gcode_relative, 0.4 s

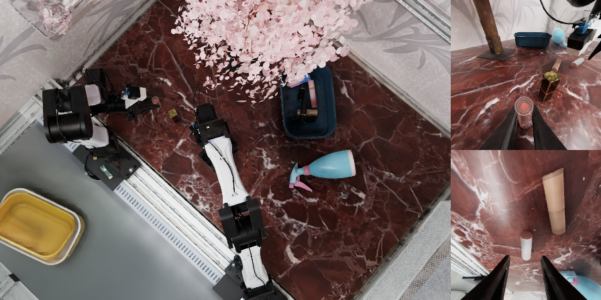R 212 25 60, -2 -17 -99, 100 -8 0, 50. L 206 300 52, 72 -64 -29, -66 -75 1, 22. Camera 83 -92 1336, 12 10 -99, 67 -74 1

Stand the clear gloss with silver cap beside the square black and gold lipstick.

T1 G91 G1 X-0.6 Y-0.2 Z0.4
T2 G91 G1 X-0.9 Y-1.8 Z-2.2 A-0.5 B0.6 C0.1 S0.0
